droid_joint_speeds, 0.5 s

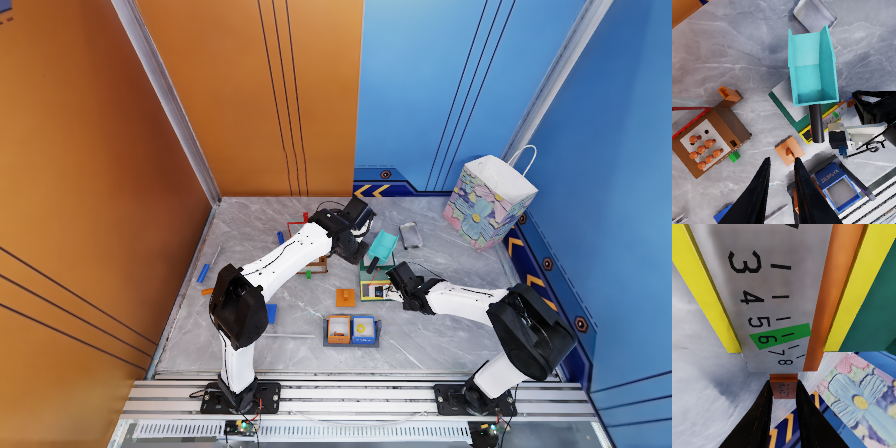R joints 36 93 42 -17 31 -58, 307 -192 38, 56 -24 -79, 82 2 58, 22. L joints -42 109 102 -59 -2 -5, 345 9 189, 35 -24 -91, -58 -81 -1, 24. Camera -124 54 879, 64 1 -76, 1 -100 0

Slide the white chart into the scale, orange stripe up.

[0.08, 0.06, 0.07, -0.06, 0.02, 0.08, 0.80, 0.00, 0.00, 0.00, 0.00, 0.00, 0.00, 0.73]
